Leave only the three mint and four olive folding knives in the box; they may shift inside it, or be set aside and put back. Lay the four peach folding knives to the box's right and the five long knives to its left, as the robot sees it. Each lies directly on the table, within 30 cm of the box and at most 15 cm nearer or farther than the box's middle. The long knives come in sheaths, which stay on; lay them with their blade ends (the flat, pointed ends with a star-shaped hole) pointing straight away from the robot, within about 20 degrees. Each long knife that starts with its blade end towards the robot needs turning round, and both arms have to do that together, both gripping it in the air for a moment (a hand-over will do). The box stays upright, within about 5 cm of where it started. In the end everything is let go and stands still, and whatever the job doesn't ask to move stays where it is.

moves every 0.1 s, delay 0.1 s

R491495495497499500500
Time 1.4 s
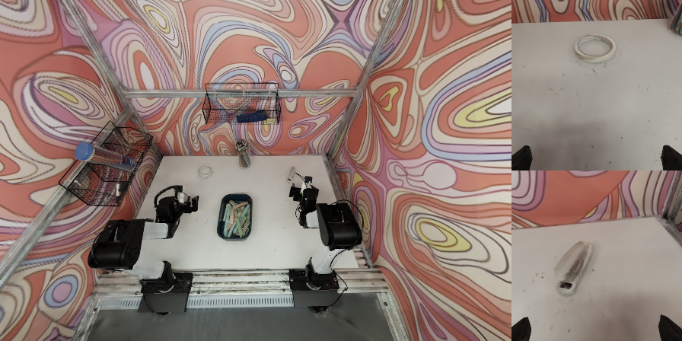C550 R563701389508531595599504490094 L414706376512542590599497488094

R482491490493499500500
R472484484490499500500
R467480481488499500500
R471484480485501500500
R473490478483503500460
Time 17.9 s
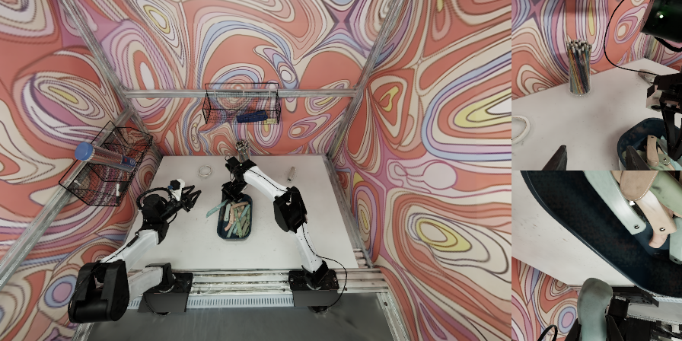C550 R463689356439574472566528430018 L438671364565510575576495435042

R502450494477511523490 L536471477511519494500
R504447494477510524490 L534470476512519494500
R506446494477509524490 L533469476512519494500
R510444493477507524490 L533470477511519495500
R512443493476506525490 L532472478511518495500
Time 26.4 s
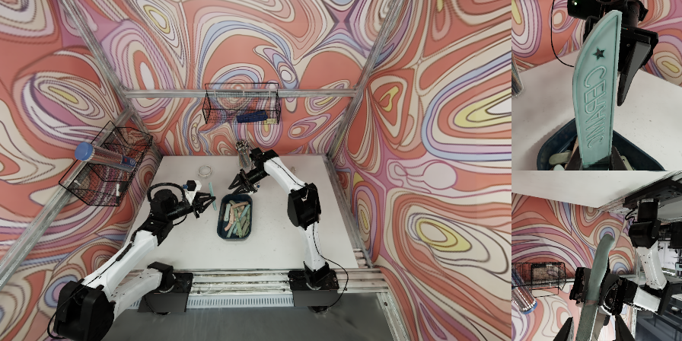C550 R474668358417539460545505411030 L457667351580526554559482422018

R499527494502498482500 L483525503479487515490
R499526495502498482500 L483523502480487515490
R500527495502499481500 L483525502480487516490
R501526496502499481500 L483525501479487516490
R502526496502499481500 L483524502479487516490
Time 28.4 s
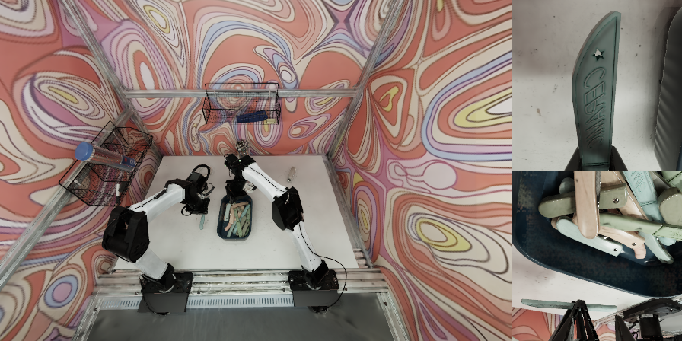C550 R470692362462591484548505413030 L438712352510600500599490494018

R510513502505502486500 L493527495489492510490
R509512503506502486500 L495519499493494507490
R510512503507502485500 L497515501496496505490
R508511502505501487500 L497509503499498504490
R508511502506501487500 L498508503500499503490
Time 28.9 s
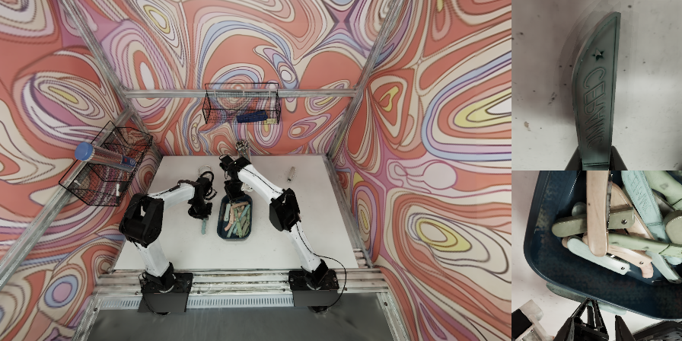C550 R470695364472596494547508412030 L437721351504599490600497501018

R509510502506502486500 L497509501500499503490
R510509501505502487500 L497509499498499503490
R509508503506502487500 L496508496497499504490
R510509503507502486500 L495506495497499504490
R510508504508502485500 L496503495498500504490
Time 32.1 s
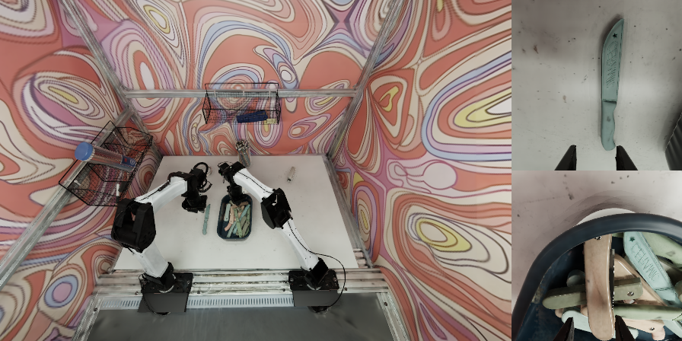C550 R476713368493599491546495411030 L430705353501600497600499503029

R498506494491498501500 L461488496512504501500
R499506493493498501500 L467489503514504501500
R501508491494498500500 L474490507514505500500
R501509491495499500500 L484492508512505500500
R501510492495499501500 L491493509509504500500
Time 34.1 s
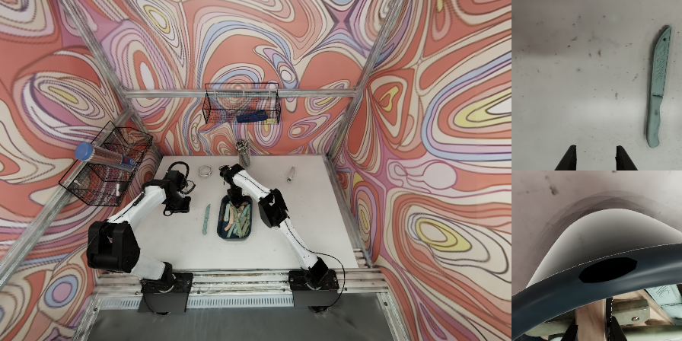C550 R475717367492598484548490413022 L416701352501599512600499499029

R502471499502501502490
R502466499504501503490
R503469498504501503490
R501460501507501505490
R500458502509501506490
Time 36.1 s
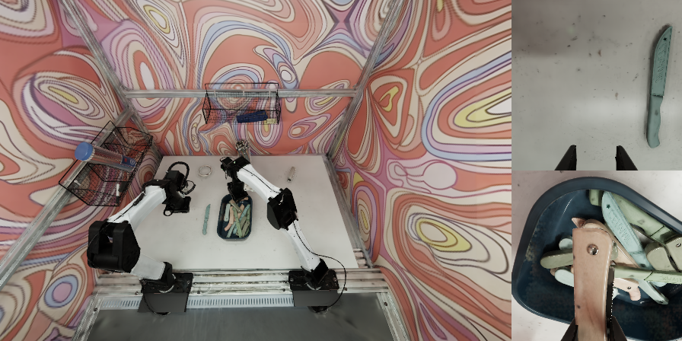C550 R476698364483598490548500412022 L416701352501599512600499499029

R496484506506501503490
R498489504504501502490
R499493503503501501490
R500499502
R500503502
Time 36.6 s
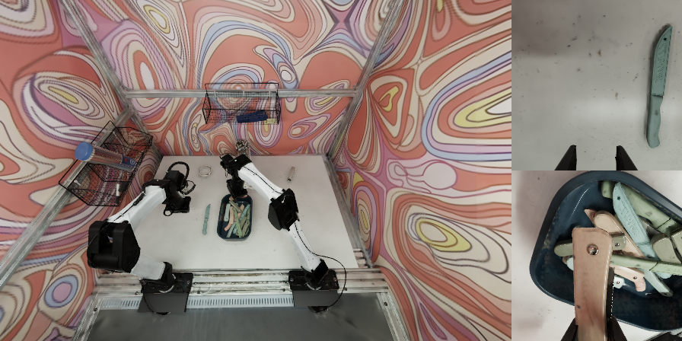C550 R475693365480598495547505412022 L416701352501599512600499499029

R500503501
R500503500
R500503500
R500503499
R500503499
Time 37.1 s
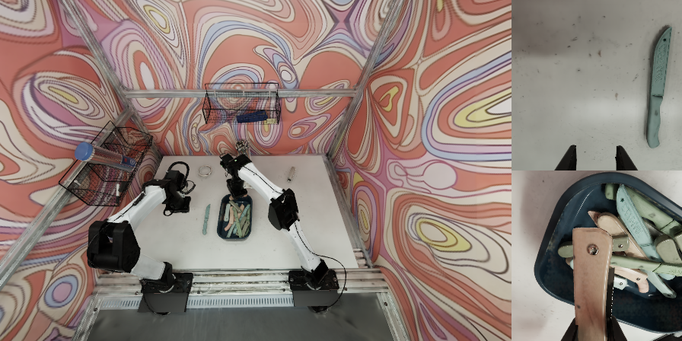C550 R475694366480598496547506412022 L416701352501599512600499499029

R500502499
R500503499
R501503499
R506501497500496499490
R512500495501493498490
R521496492503486497490
R527488491506480498490
R531485491509476498490
R532487491510473498490
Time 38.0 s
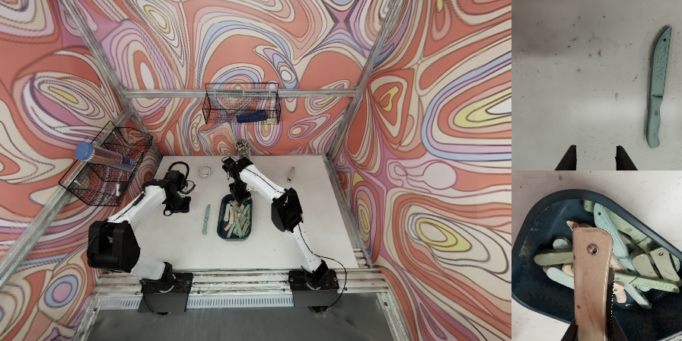C550 R482695360486599493560503420022 L416701352501599512600499499029

R533493493510472497490
R533499494509472497490
R534505495509471496490
R534508494509471496490
R533510495510471496490
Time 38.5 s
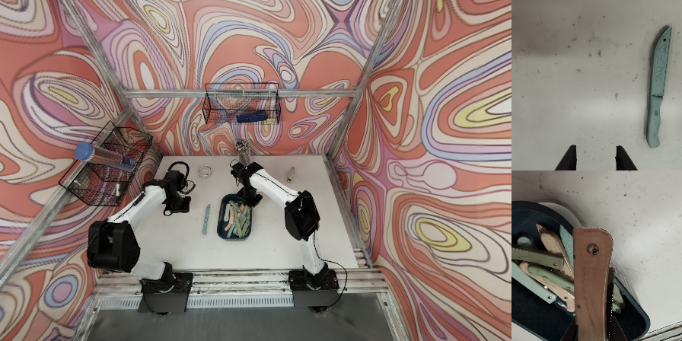C550 R495695353493600497583504444022 L416701352501599512600499499029

R531510496510471497490
R529514498511470497490
R527518499511470497490
R521527501510471497490
R514534505510473498490
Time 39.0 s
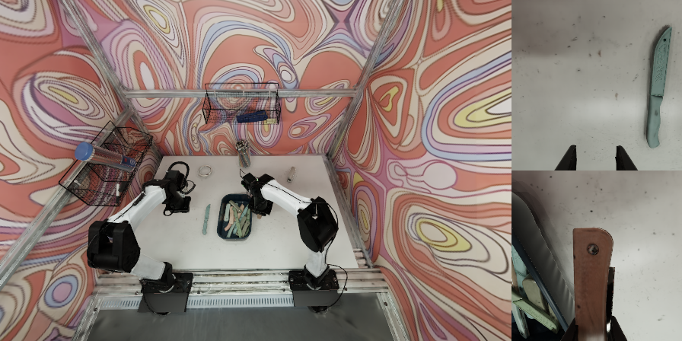C550 R508703346499600503597502476022 L416701352501599512600499499029

R507529509509478499490
R502527512508482500490
R497521514508486501490
R497521513507488501490
R498521510505490500490
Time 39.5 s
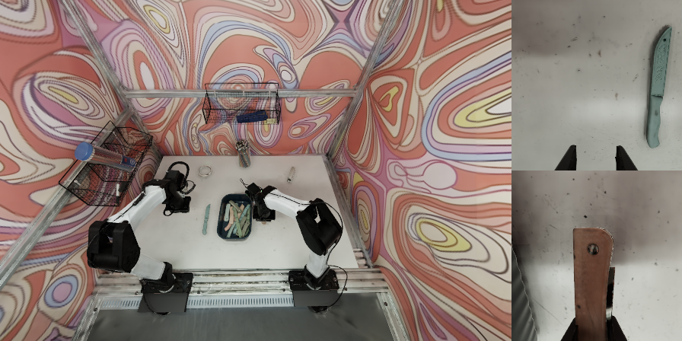C550 R511714346499600509600501497022 L416701352501599512600499499029

R499516508504493500490
R499516507502495499490
R500517505501497499490
R501518504
R502517503
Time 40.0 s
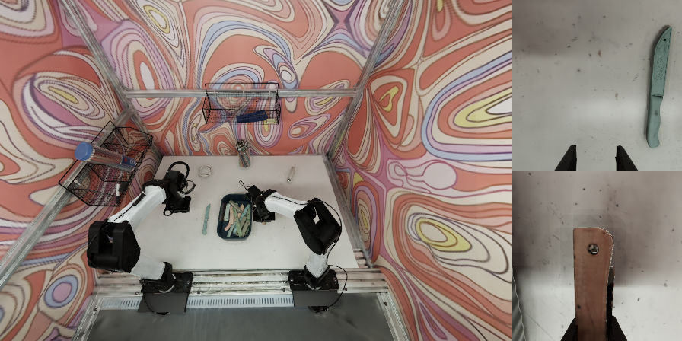C550 R510718347498599512600501502022 L416701352501599512600499499029

R502516503
R501516503
R502517502
R503515502
R503512502
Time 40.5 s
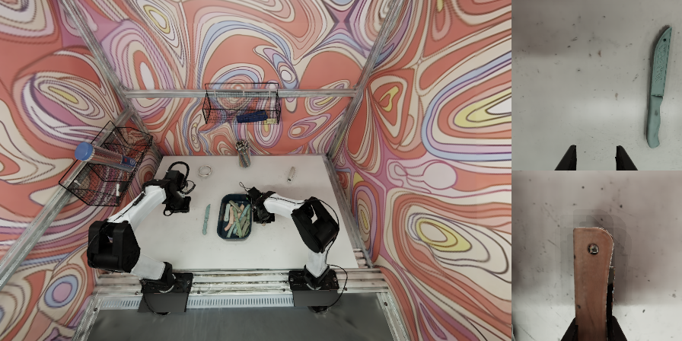C550 R510721347498599512600501502022 L416701352501599512600499499029

R502509502
R502509501
R503509501
R503508500
R502505500499499499514
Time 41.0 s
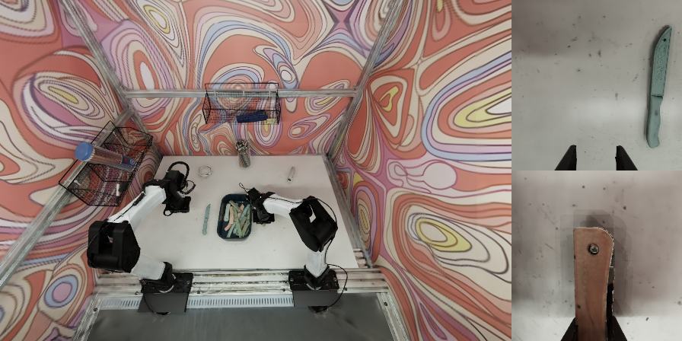C550 R510723347499599512600501503022 L416701352501599512600499499029

R501501500500499499512
R500500501500499500510
hold
hold
hold
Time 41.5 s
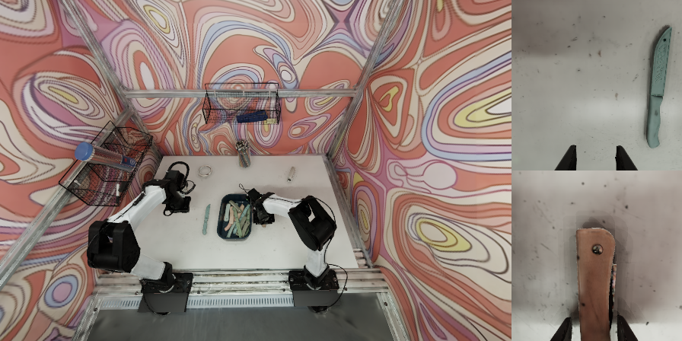C550 R510724348499599512600500505033 L416701352501599512600499499029

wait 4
R500490499
R499481497
R499467496
R498455497
R494441501502497503500
R491434503501494504500
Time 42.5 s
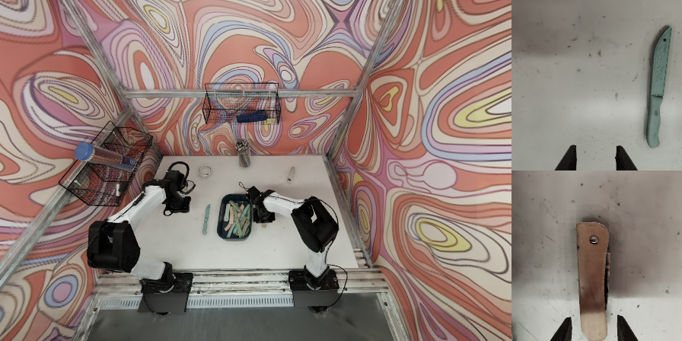C550 R510715348499599512600500505033 L416701352501599512600499499029

R480447499499491504500
R470462494498489504500
R467476489496489503500
R460487487495489502500
R458493489495490502500
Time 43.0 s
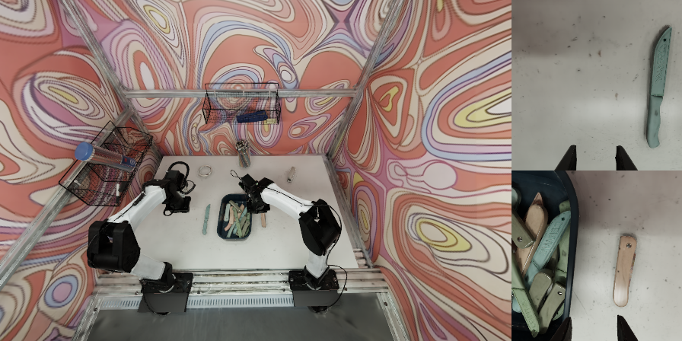C550 R499700351493599514599505516033 L416701352501599512600499499029

R459495491496491503500
R472494492497494502500
R476493493498495503500
R478493493498496502500
R476494494498495502500
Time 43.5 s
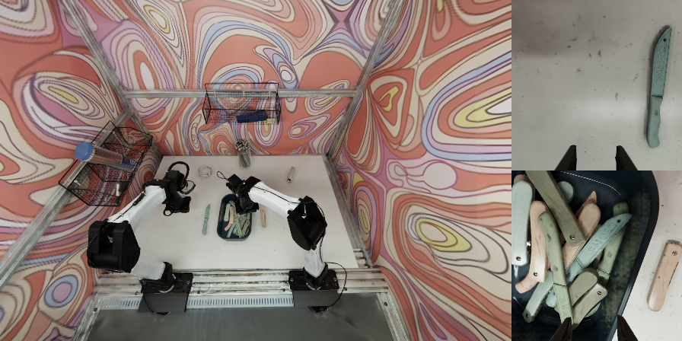C550 R488699350490599511597507523033 L416701352501599512600499499029

R476495493498495502500
R481495493498496502500
R487495493498497502500
R488494494498497502500
R487495494498497502500
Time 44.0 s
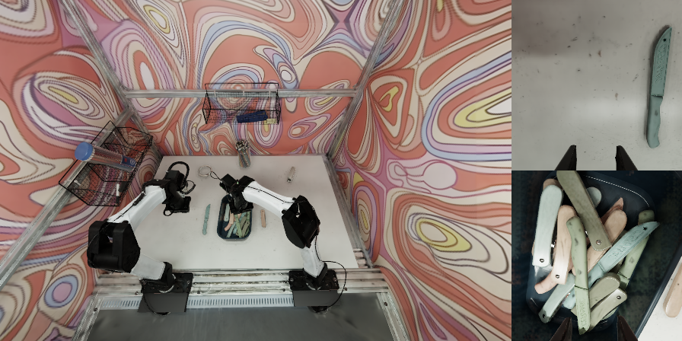C550 R482699350488599511596508527033 L416701352501599512600499499029

R485495494498497502500
R485496493498497502500
R486495493498497502500
R489495493498497501500
R492496493
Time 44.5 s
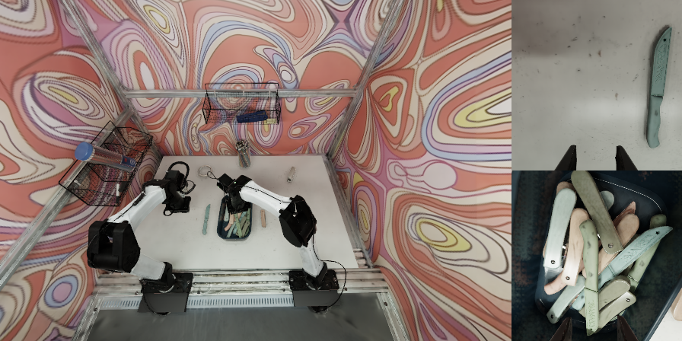C550 R479699350487599510595509528033 L416701352501599512600499499029

R494496493
R495497493
R495497493
R494496494
R495497495
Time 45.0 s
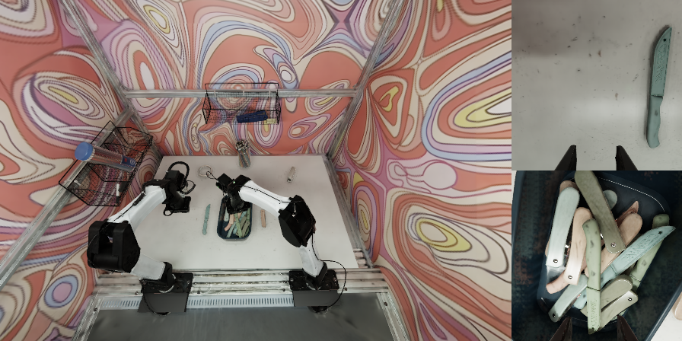C550 R478698349487599509595509529033 L416701352501599512600499499029

R496497497
R499499498
hold
hold
hold
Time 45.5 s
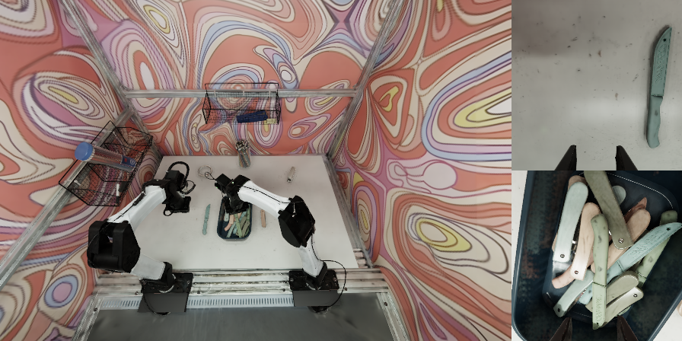C550 R477698348487599508595510530033 L416701352501599512600499499029

hold
R500506500501501497489
R499511500502501494489
R499521500504502488494
R500528501506503483500
R503532503508504481500
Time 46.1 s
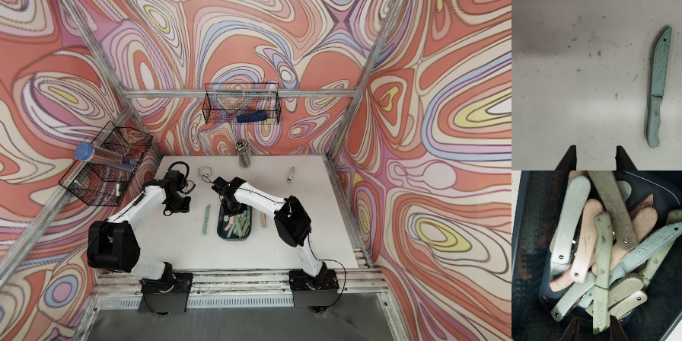C550 R475703347494599509595503532023 L416701352501599512600499499029

R505534504509505479500
R510530508508505484500
R511526511507505488500
R513518512506505493500
R511514511505504496500
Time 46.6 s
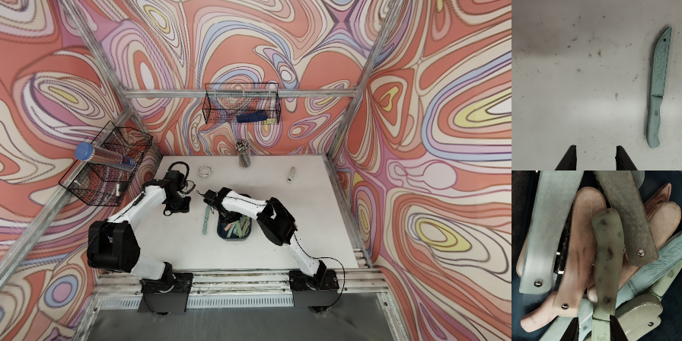C550 R475715347512598514594484531023 L416701352501599512600499499029

R510513510504504497500
R510514508503503497500
R509512507503503497500
R510510506502503497500
R510509506502503497500
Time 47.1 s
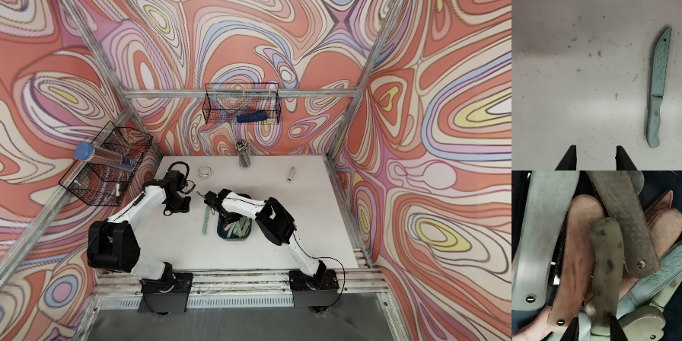C550 R475717347512598515594484531023 L416701352501599512600499499029

R510509505502503497500
R510509506502503497500
R510509505502503497500
R509509505502503498500
R509509504501503498500
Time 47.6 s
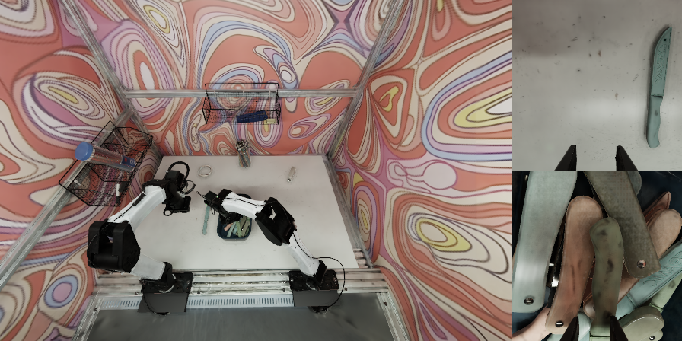C550 R475717348512598516594483530023 L416701352501599512600499499029

R508508504501502497477
R509508504501502497477
R506509502499502499491
R506509501
R506509501
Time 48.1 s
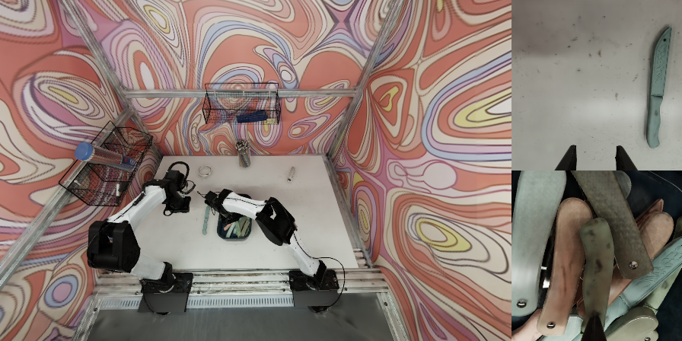C550 R476717348513597518594482529000 L416701352501599512600499499029

R506509501
R505502501
R506495501
R505480501
R504465501
R503451501
R501444499
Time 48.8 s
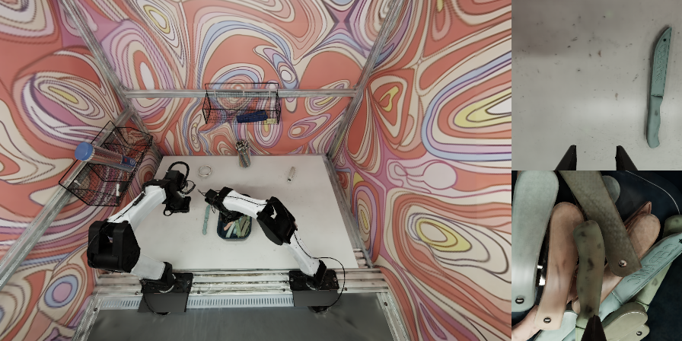C550 R476712350513598518594482528000 L416701352501599512600499499029

R504452495
R507461493498500497500
R509475492498500497500
R507483493498500497500
R506489494
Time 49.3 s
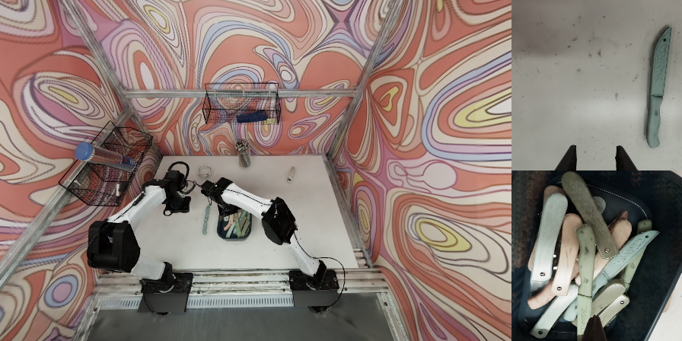C550 R476701350514598517594482528000 L416701352501599512600499499029

R503489495
R501489497
R500489498
R501491498
R501495498
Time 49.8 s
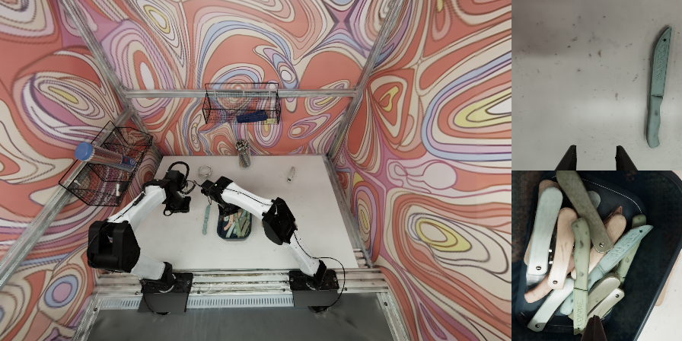C550 R477699350515597517594481528000 L416701352501599512600499499029

R501497498
R500497500
R500498501
hold
hold
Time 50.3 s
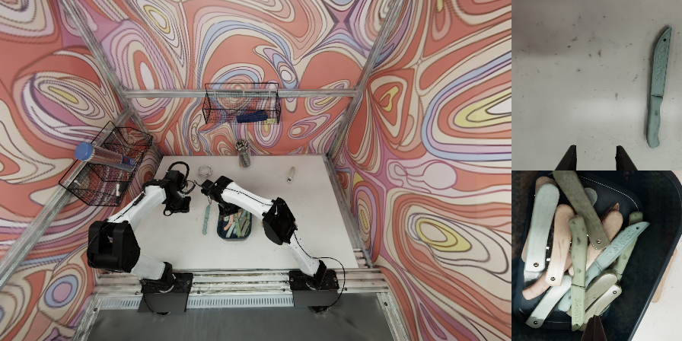C550 R477698349516597516594480528000 L416701352501599512600499499029

hold
R499502500500501503526
R500505499500501505526
R499512498499501508518
R498513497498502513500
R494512498498503518500
R492513500499503521500
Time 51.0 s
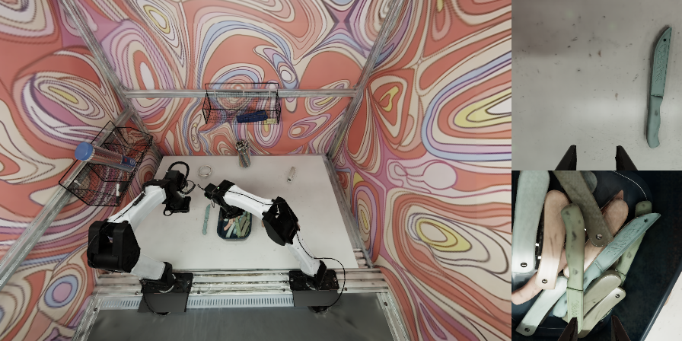C550 R480706347513598512595484526025 L416701352501599512600499499029

R488516500499503523500
R485518500499503523500
R483511502500502520500
R482508505501501517500
R483505506502500514500
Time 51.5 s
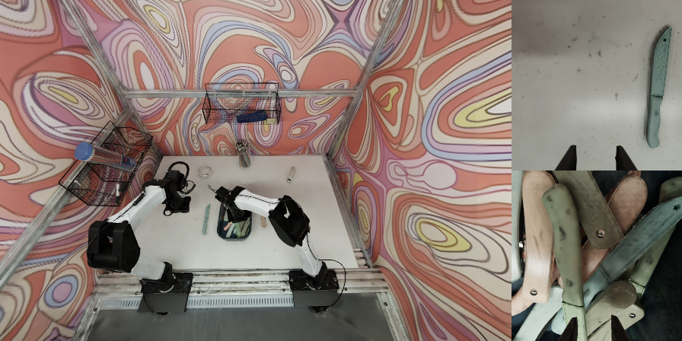C550 R480715346497600509597501522025 L416701352501599512600499499028

R486505505501500511500
R489504503501500509500
R491503503501500507500
R493505502500500506500
R494505502500500505500
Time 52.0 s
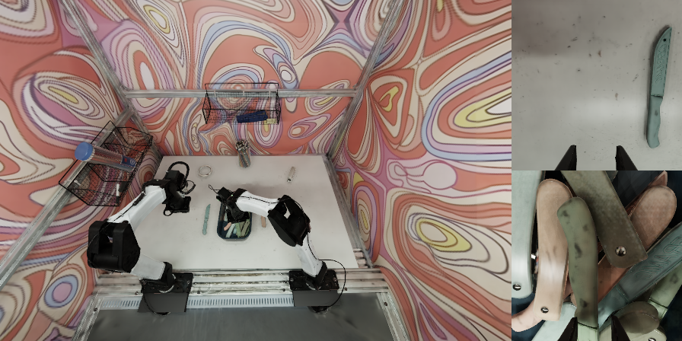C550 R478717347491599510597506522025 L416701352501599512600499499028

R495508501500500504500
R496510501499500503500
R497510500499500503500
R498509500
R499509499
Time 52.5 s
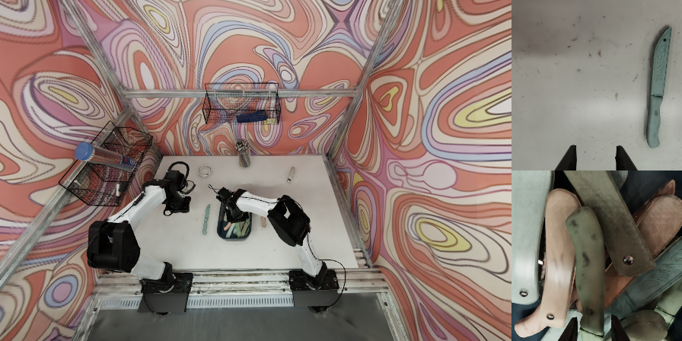C550 R477718347489599511597508522025 L416701352501599512600499499028

R499508499
R499507499
R499507498
R499506498
R499504499
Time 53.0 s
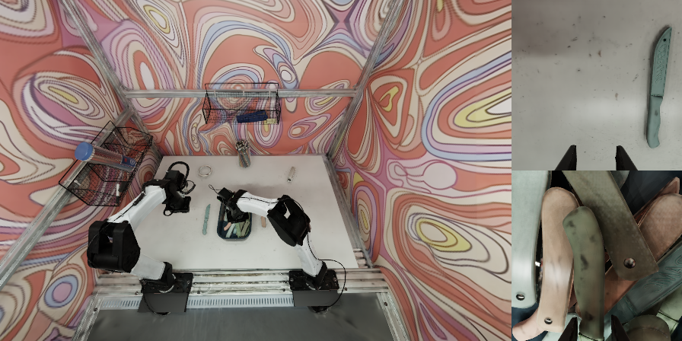C550 R477719347488599510597510522025 L416701352501599512600499499028

R499503499
R500503499
R500503499
R501503499
R501503499
R501503500
R501503500
R501503499
R501502499
R501502499
R501502499
R501502499
R501502499
R501502499
R501502499500500499475
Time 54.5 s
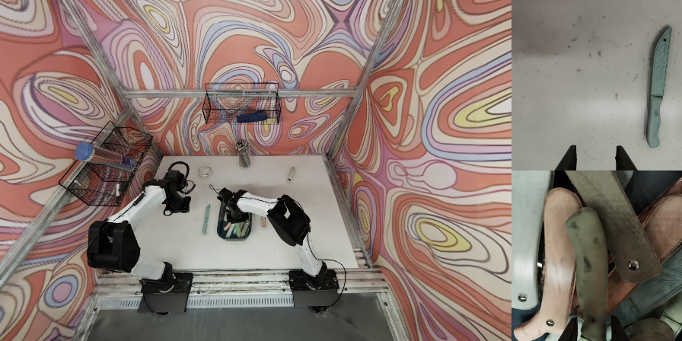C550 R477719347487599510597511522025 L416701352501599512600499499028

R501502499500500499475
R501501499499500499484
R501501499499500499484
R500501499499500499484
R500494499
R500487500
R499471500
